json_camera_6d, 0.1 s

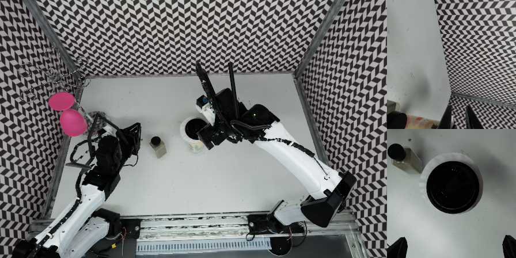R 59 3 766, -35 9 93, 73 -60 33, 89. L -204 -7 828, 27 -68 68, 7 -69 -72, 14. Camera 927, 0 -48 -88
{"right": {"position": [0.059, 0.003, 0.766], "rotation": [-0.591, -0.794, -0.143, 0.729, -0.601, 0.328], "gripper": 0.089}, "left": {"position": [-0.204, -0.007, 0.828], "rotation": [-0.961, -0.238, 0.139, 0.066, -0.689, -0.722], "gripper": 0.014}}

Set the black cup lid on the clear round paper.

{"right": {"position": [0.053, 0.000, 0.772], "rotation": [-0.590, -0.795, -0.144, 0.729, -0.600, 0.330], "gripper": 0.090}, "left": {"position": [-0.204, -0.007, 0.828], "rotation": [-0.961, -0.238, 0.139, 0.067, -0.690, -0.720], "gripper": 0.014}}
